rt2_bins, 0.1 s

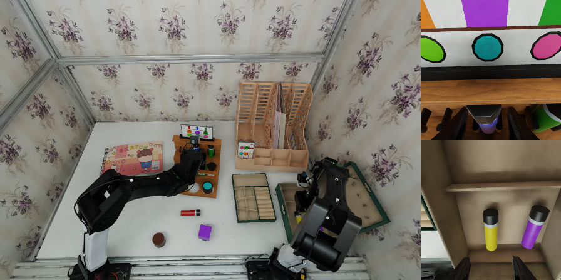R 180 -430 89, -10 1 -99, -1 -100 -1, 45. L 441 -24 136, 94 -14 -32, -16 -99 -3, 45. Camera -127 -76 873, 65 -1 -76, -2 -100 0

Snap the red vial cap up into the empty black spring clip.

0 128 128 128 128 128 128 124 121 130 127 131 130 128 126
